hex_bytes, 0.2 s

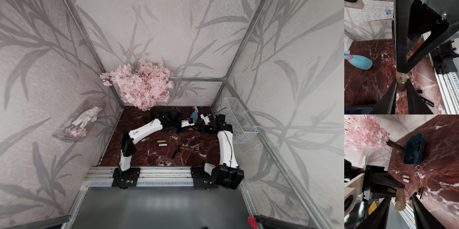R 180 621 385, -78 49 39, 60 76 24, 46. L 133 647 387, 78 62 1, -3 6 -100, 19. Camera 899, 1 77 64, 100 -2 0

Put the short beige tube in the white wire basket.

8098058078008067F9E28800800800800800800F0D
